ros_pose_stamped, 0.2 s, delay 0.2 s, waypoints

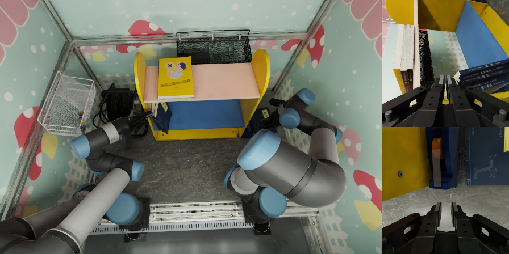R 381 -376 147, 0 32 -95, 1 -95 -32, 17. L 352 200 359, 62 -73 -27, -22 17 -96, 4. Camera -103 46 1075, 48 -3 -88, -4 -100 1
right_pose: {position: {x: 0.3806, y: -0.3765, z: 0.1468}, orientation: {x: -0.987, y: -0.003, z: -0.002, w: 0.160}}
right_gripper: {position: 0.0167}
left_pose: {position: {x: 0.3520, y: 0.2001, z: 0.3586}, orientation: {x: -0.296, y: 0.741, z: -0.572, w: 0.190}}
left_gripper: {position: 0.0038}

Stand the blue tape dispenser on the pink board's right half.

right_pose: {position: {x: 0.4439, y: -0.3776, z: 0.1293}, orientation: {x: -0.982, y: -0.001, z: -0.002, w: 0.189}}
right_gripper: {position: 0.0168}
left_pose: {position: {x: 0.3520, y: 0.2000, z: 0.3583}, orientation: {x: -0.299, y: 0.742, z: -0.570, w: 0.187}}
